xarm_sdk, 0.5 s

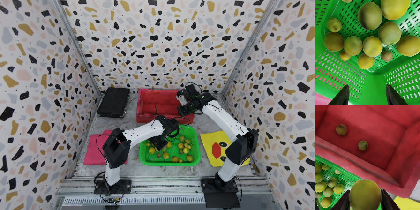R 375 -104 228, 38 21 -90, 43 -90 -2, 42. L 203 62 112, 0 18 -98, -73 -67 -12, 55. Camera -121 69 891, 64 -2 -77, -1 -100 2
right.set_servo_cartesian([374.7, -104.5, 228.2, -178.6, -25.8, 25.0])
right.set_gripper_position(373)
left.set_servo_cartesian([202.6, 62.1, 112.4, -172.8, 7.7, -46.5])
left.set_gripper_position(492)

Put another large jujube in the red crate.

right.set_servo_cartesian([373.8, -104.5, 230.2, -178.2, -26.1, 24.9])
right.set_gripper_position(334)
left.set_servo_cartesian([200.7, 66.7, 111.6, -172.3, 9.1, -46.4])
left.set_gripper_position(496)
